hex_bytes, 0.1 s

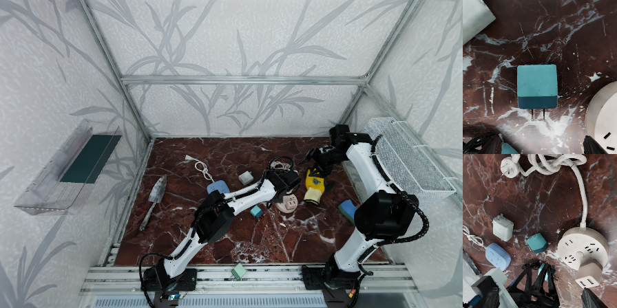R 325 669 461, -46 87 18, 68 47 -56, 65. L 168 796 395, 0 93 37, 100 1 -3, 63. Camera 864, 1 78 63, 100 -1 0

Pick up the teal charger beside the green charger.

8147E77EB81C7E385B4AB80480080580080080050B
